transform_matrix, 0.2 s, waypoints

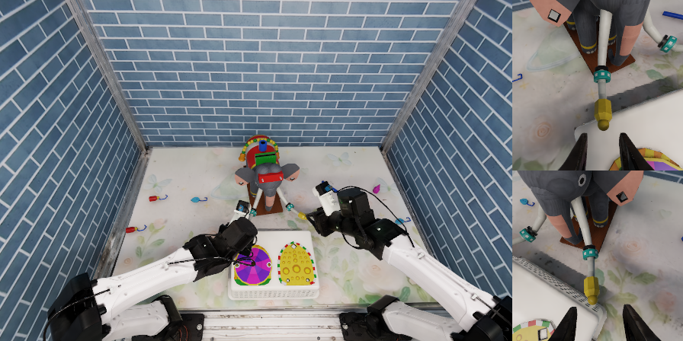R 287 -140 172, 61 43 -67, 51 -85 -8, 42. L 243 91 149, 71 -24 -67, -33 -95 -1, 31. Camera -123 63 882, 64 -2 -77, -1 -100 1
right matrix: 0.608 0.514 0.605 0.287 0.296 -0.854 0.428 -0.140 0.737 -0.081 -0.671 0.172; gripper: 0.042
left matrix: 0.629 -0.325 0.706 0.243 -0.224 -0.946 -0.236 0.091 0.745 -0.010 -0.667 0.149; gripper: 0.031

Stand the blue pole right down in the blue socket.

right matrix: 0.828 0.143 0.543 0.286 0.011 -0.971 0.239 -0.181 0.561 -0.192 -0.805 0.162; gripper: 0.043
left matrix: 0.628 -0.322 0.708 0.243 -0.221 -0.947 -0.235 0.090 0.746 -0.009 -0.666 0.150; gripper: 0.030
